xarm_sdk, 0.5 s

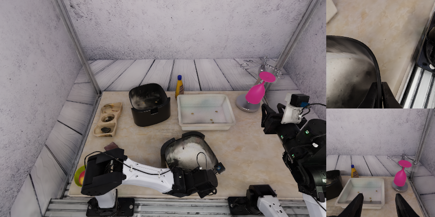R 215 -304 420, 100 1 -9, 1 -100 -1, 46. L 90 -121 105, 38 -60 -70, -89 -46 -9, 5. Camera -176 53 880, 65 2 -76, 0 -100 -3
right.set_servo_cartesian([214.7, -303.7, 420.0, -174.8, -85.1, -4.7])
right.set_gripper_position(461)
left.set_servo_cartesian([89.5, -121.4, 104.7, -172.6, -44.7, -68.0])
left.set_gripper_position(55)

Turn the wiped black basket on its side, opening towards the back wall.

right.set_servo_cartesian([214.9, -303.6, 420.0, -174.9, -85.1, -4.6])
right.set_gripper_position(464)
left.set_servo_cartesian([89.2, -100.5, 131.9, -187.0, -42.3, -64.5])
left.set_gripper_position(0)
